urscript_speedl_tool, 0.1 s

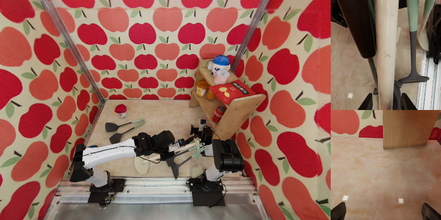R 256 804 510, -4 32 95, 100 2 3, 91. L 46 682 267, 55 81 21, 19 12 -97, 35. Camera 903, 0 77 64, 100 0 0

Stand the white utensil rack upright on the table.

speedl(in_tool([0.000, 0.000, 0.000, 0.00, 0.00, 0.00]), a=5) # right
rq_move(0) # right
speedl(in_tool([-0.002, 0.003, 0.000, -0.02, -0.03, 0.00]), a=5) # left
rq_move(154) # left
